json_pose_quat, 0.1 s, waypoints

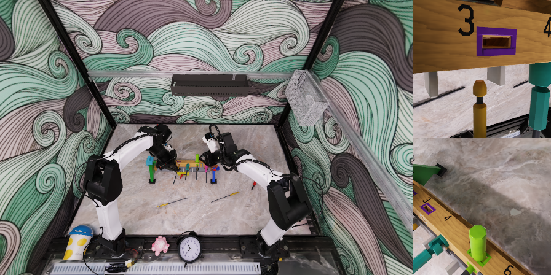R 366 -48 164, 42 64 -65, 60 -73 -34, 39. L 312 87 138, -19 -47 -86, 24 -87 42, 7. Camera -134 -53 896, 65 -1 -76, 0 -100 1
{"right": {"position": [0.366, -0.048, 0.164], "rotation": [0.280, -0.875, -0.241, -0.314], "gripper": 0.039}, "left": {"position": [0.312, 0.087, 0.138], "rotation": [0.231, 0.960, 0.096, -0.122], "gripper": 0.007}}

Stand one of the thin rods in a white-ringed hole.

{"right": {"position": [0.366, -0.048, 0.165], "rotation": [0.282, -0.874, -0.241, -0.314], "gripper": 0.041}, "left": {"position": [0.313, 0.086, 0.142], "rotation": [0.235, 0.960, 0.092, -0.120], "gripper": 0.000}}
